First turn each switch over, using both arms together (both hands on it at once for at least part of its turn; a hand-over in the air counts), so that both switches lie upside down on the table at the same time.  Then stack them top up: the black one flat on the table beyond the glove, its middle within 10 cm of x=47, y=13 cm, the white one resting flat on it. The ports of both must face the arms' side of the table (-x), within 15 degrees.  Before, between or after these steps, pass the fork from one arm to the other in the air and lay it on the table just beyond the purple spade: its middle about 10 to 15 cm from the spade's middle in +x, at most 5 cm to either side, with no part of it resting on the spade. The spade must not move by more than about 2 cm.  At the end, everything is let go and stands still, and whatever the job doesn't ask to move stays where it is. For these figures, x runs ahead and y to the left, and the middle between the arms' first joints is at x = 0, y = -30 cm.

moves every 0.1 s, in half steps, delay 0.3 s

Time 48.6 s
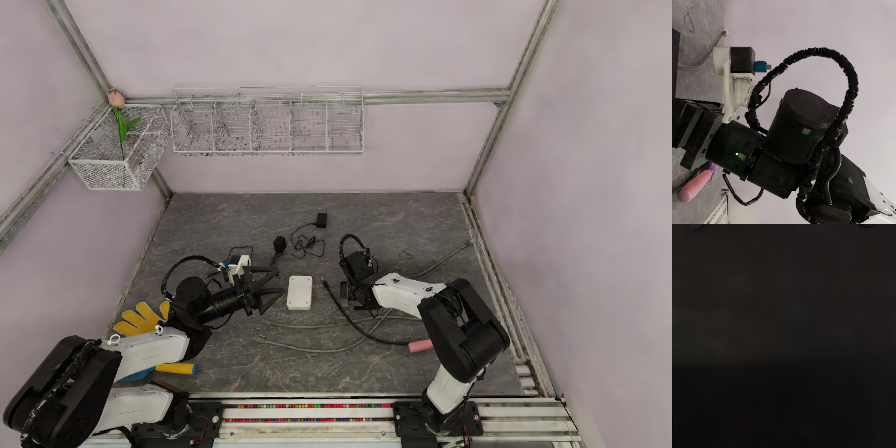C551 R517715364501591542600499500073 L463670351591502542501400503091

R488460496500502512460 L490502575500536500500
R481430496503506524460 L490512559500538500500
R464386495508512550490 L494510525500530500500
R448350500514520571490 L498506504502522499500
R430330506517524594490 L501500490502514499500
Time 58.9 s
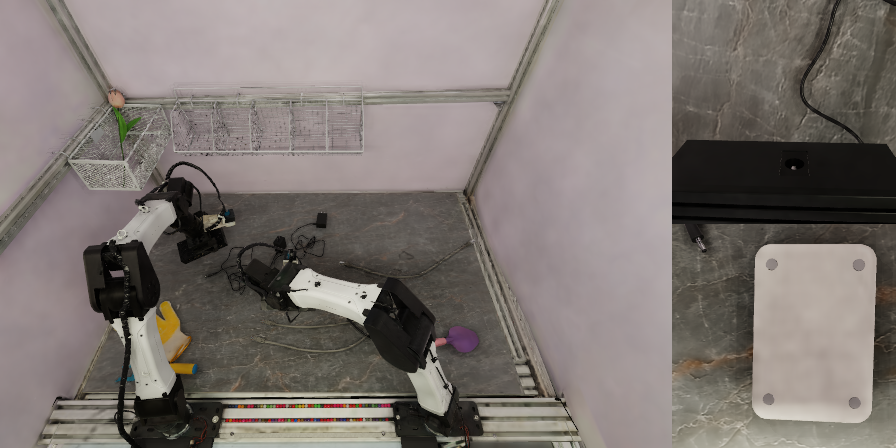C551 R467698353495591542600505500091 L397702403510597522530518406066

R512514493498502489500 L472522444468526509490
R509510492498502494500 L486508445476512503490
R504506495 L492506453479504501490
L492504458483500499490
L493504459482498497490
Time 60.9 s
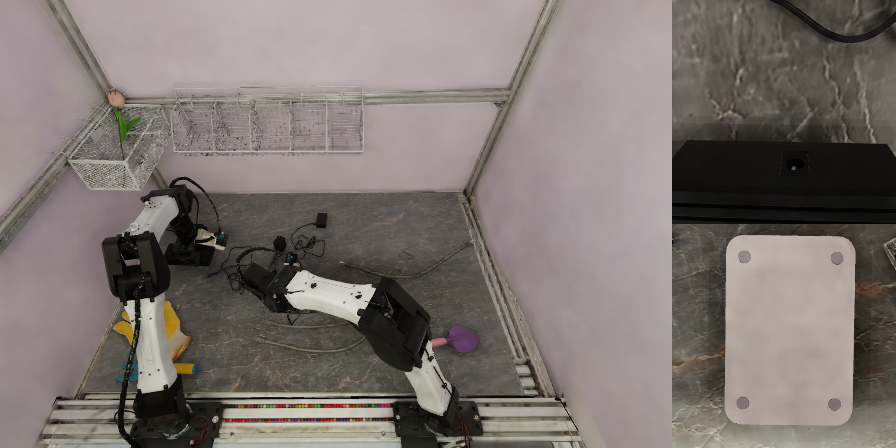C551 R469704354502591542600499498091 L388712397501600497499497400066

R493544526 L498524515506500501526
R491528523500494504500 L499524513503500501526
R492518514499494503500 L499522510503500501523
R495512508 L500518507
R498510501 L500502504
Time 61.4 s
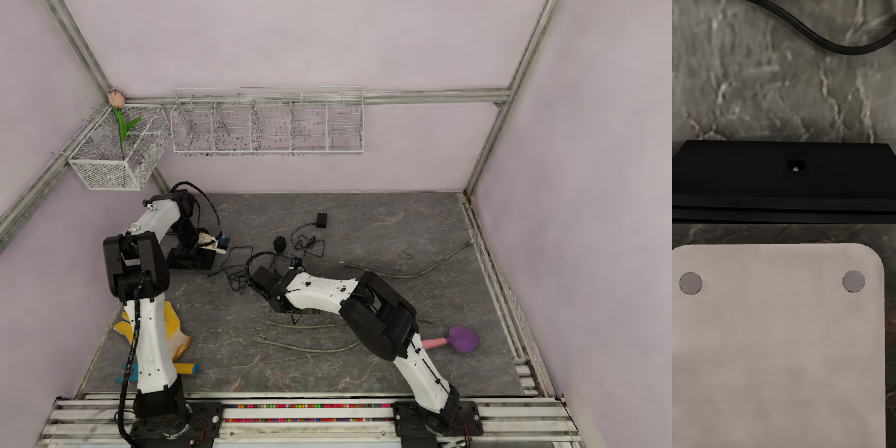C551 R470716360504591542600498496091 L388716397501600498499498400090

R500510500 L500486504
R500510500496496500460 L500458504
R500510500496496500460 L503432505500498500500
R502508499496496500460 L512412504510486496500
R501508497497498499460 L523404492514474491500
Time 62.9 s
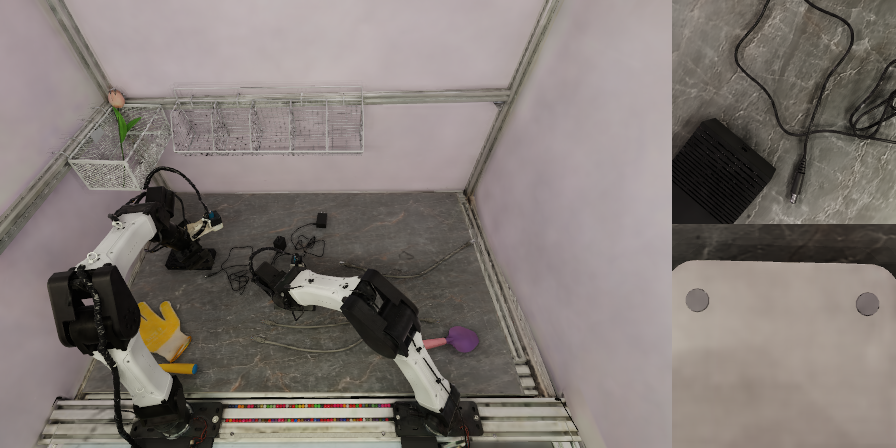C551 R471715360497593537600505495069 L406687384528590534570505429090

R482312516503522621490 L625404506507458380500
R478330514504514623490 L624404502500468377500
R476346515509502622490 L624408495489484377500
R476346518515494625490 L624406490484496378500
R476350518525482622490 L622410484477510385500
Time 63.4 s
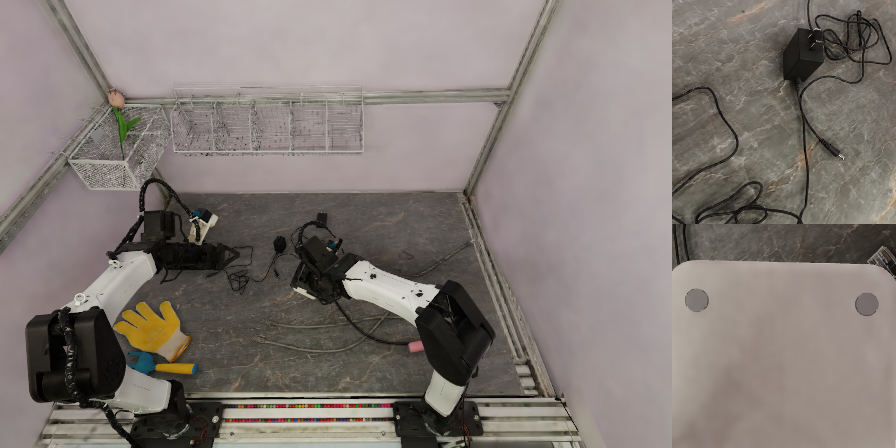C551 R479690360453581536578557474069 L425680379558562553581454464090

R476348515534474618490 L622412475471522391500
R480356510544466603490 L616422470465534404500
R483364503550462591490 L609436462463542415500
R487384499550464572490 L590446459467542433500
R492402491548466557490 L575448457477540448500
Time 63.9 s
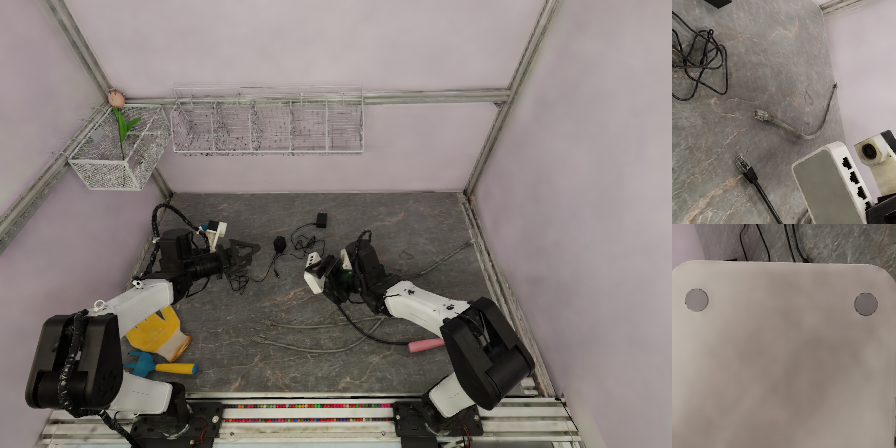C551 R482684362415541534532590472069 L446676374586525544534407488090

R493404488543476542490 L546446468493530467500
R491404489539484532490 L527450478506520480500
R490412492533490522490 L515458486511512488500
R493428497527494516490 L511470488513510494500
R494440499520496513490 L511478491513508494500
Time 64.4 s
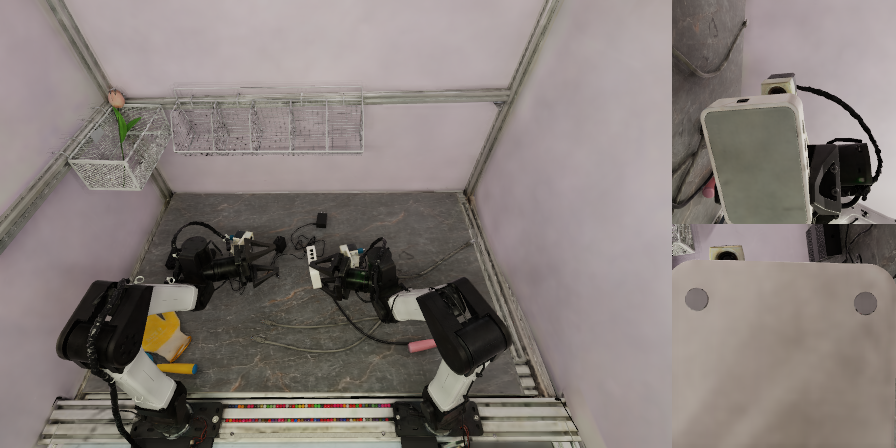C551 R482679362404511524508599486069 L458673370597506526504400509090

R497444502519498512490 L511480491514508496500
R498450504518500510490 L508484495512506497500
R498456504515500509490 L507488496509504499500
R498464504511502507490 L503492501507502500500
R498470504509502504490 L501496502
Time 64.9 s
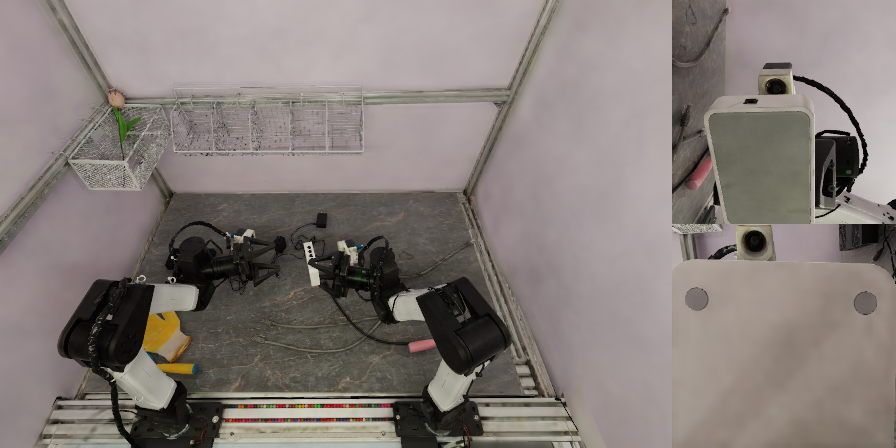C551 R481674361403505522503600492069 L459671368597502522501400506090

R498478504507502503490 L499496503
R499490506 L500496504
R500504504 L500498504
R499510503 L500498504
R499510503 L500498504
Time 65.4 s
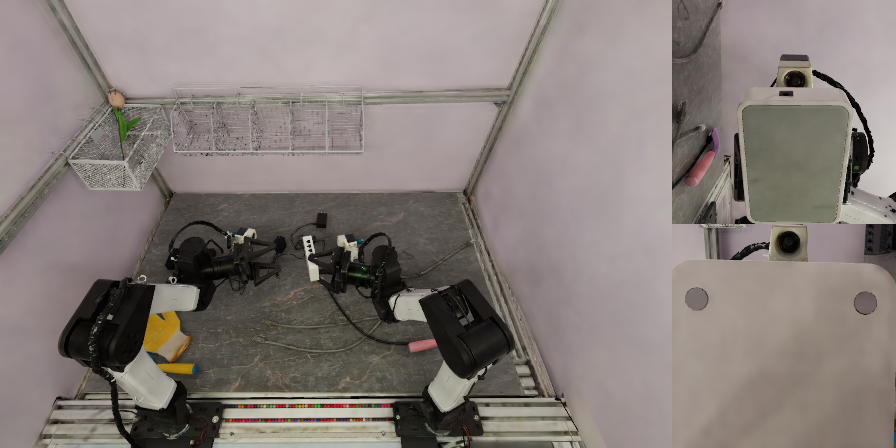C551 R481669361402500522500600498069 L460670368598502521501400504090

R499510503 L499498503
R501510502
R501510502
R501510502
R500510500
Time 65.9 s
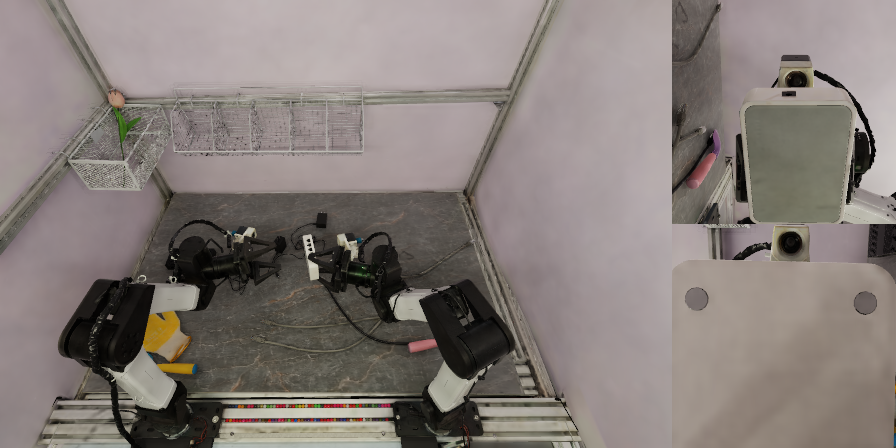C551 R481669361403500522500600498069 L460669368598501521501400502090

R500510500
R500508500
R500508500
R500508500
R499508498
R500506500
hold
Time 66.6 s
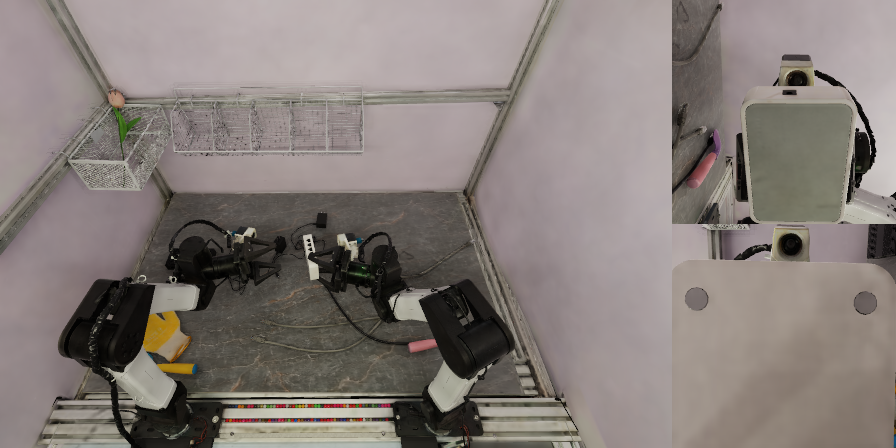C551 R481669362403500523500600498069 L460670368598502521501400503090

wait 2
L524496508
L549494514497498499500
L570494517
L575498521494496499500
L546504521493494500500
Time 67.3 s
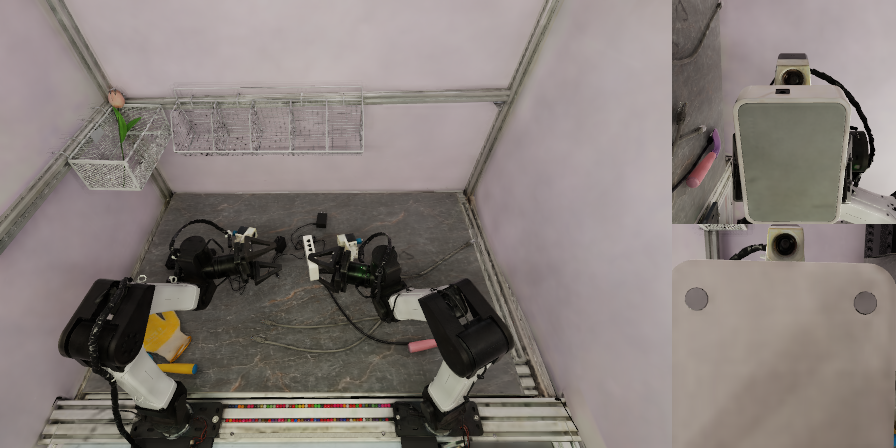C551 R481670362403501523500600497069 L463669368598501520501400502090

L519506519493492500500
L510506515493492500500
L516506514494494499500
L531504516494496499500
L543504515
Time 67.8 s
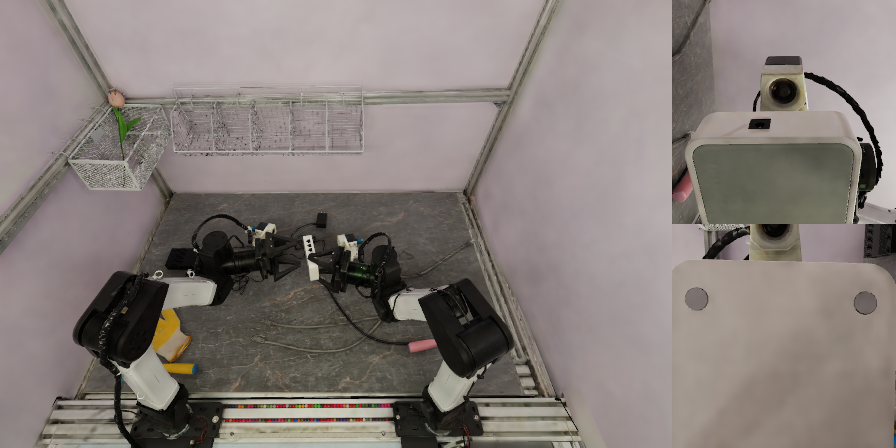C551 R481670362403501523500600497069 L473668370598502519501400502090

L542502514
L535502514
L519504512
L510504508
L503504505
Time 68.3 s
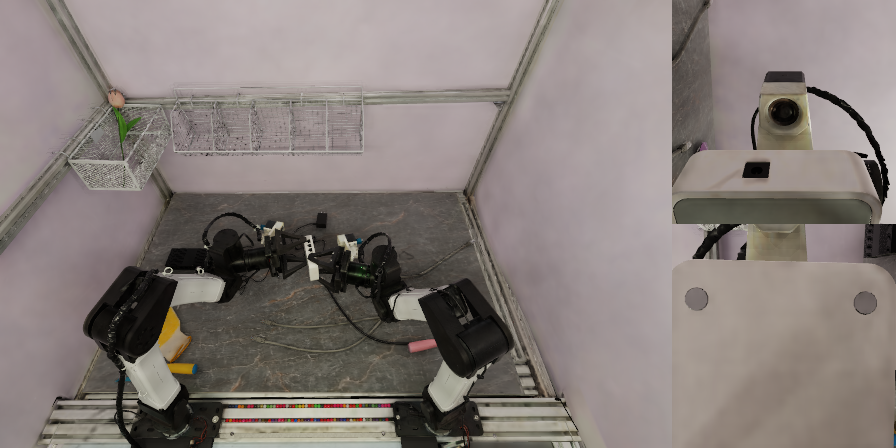C551 R481670362403501523500600497069 L480668372598502519501400502090

L502504503
L502502503
L501502502
L501502502
hold
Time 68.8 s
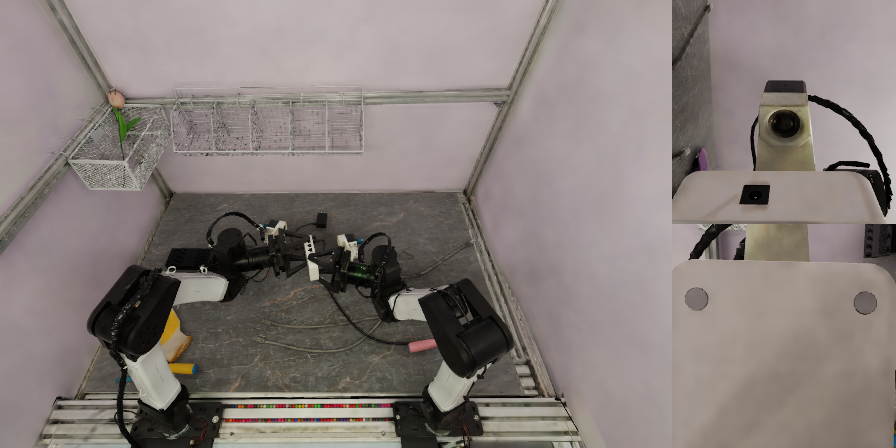C551 R481670362403501523500600497069 L480668373598502521501400503090

hold
hold
hold
hold
L500498500503500501460
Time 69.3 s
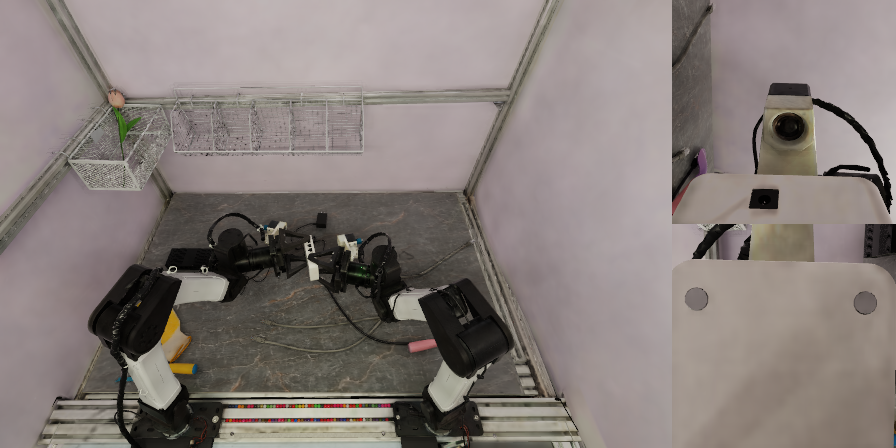C551 R481670362403501523500600497069 L481669373598502521501400505090

L500498500503500501460
L502498499503500501460
L500498500503500501460
L500498500503500501460
L500498500503500501460
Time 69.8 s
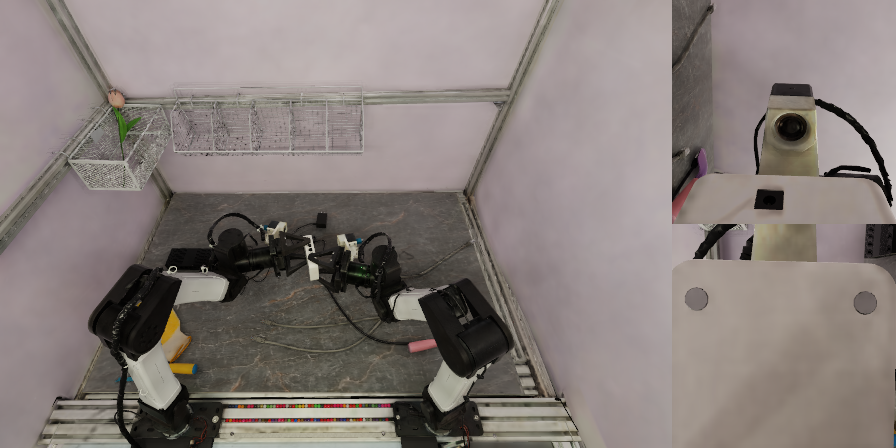C551 R481669362403501523500600497069 L481669373598502521501400505069

R500500500499500498524
R499502498499500498524
R499502498499500498521
hold
hold
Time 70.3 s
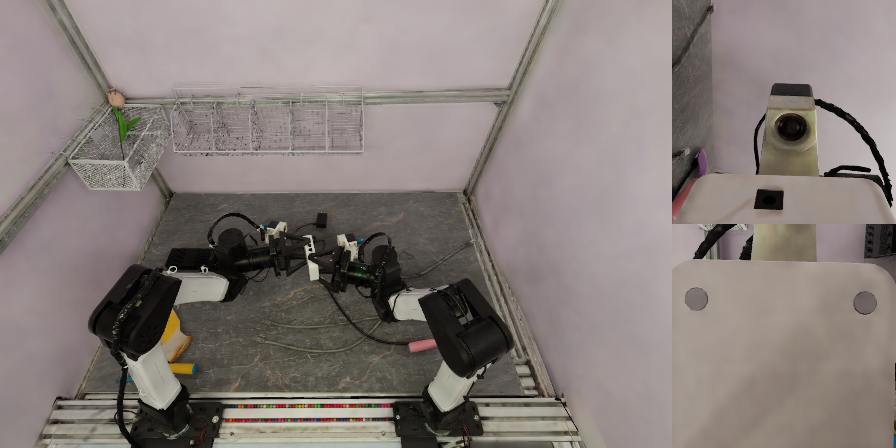C551 R481670362403501523501600497091 L481669373598502521502400505069

R502496499 L500496500
R527494495 L490496499
R555494489 L480494498503498501490
R586496479501506502500 L456492504513490509490
R603494468504512502500 L435490510522482517490
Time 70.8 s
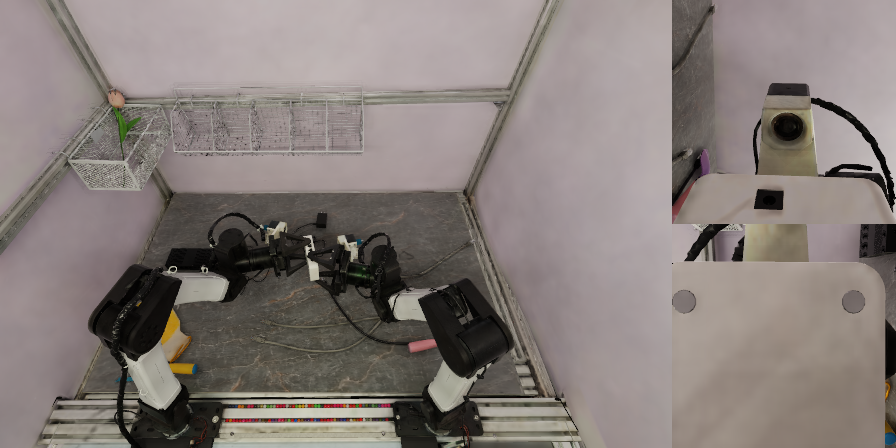C551 R482671362403502523501600496091 L481669373598503521502400504069

R592498458507514503469 L404488520539472535490
R576496459509514504469 L387494527548464550490
R542492473509508504483 L378512528554466570490
R519488485508502502500 L372532529553468585490
R503484493508498502500 L371548532549478599490
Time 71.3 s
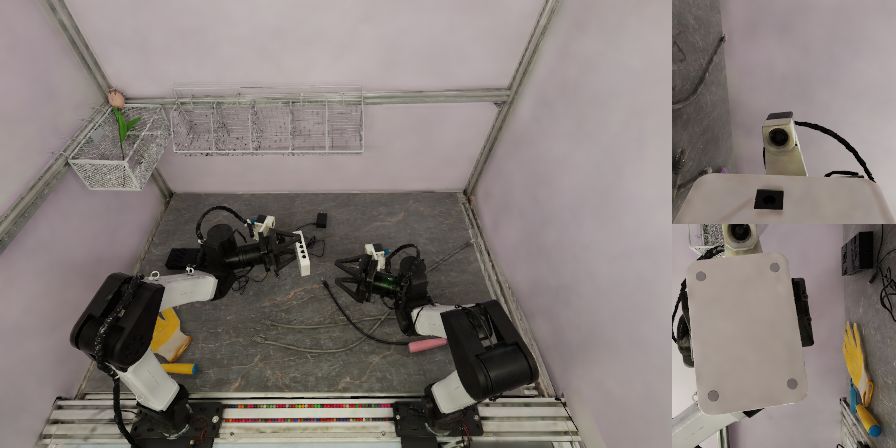C551 R501673357406503534501600493061 L470665377594509534514402487069

R500484496507496503500 L368550531546486606490
R501486497507498503500 L370554526538500613490
R501486497507498503500 L367560518532510617490
R501490497 L368566512521526619490
R501494497 L367578511511536618490
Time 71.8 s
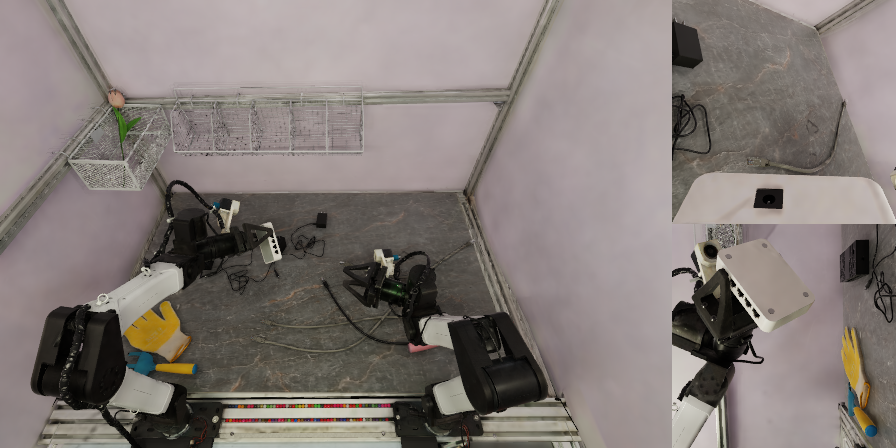C551 R503673355407502536501600495061 L446667386572540556565433464069

L368596508497548615490
L370602500486556613490
L372600496478566604490
L373596493472574598490
L371596491463584587490
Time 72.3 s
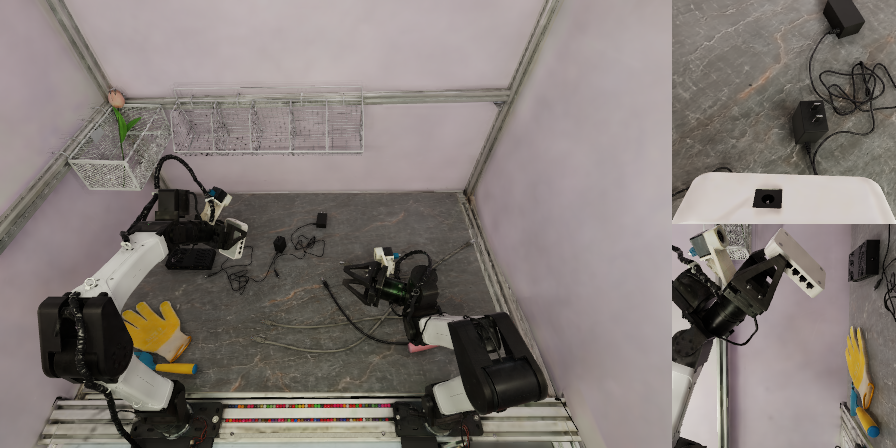C551 R503671355406500535500600498061 L423676394542574553582494443069

L372598489456590580490
L381598480450592567490
L389596471444590557490
L409582461445578540490
L425568455447566529490
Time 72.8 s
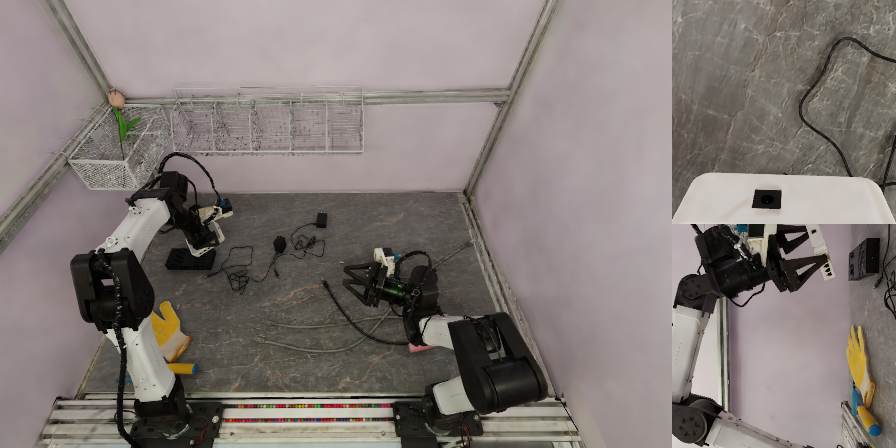C551 R503672355406500535499600497061 L400691402514595528541520411069

L452544447459544517490
L473526446468524509490
L487514446475510502490
L492510458480504498490
L493510462483500499490
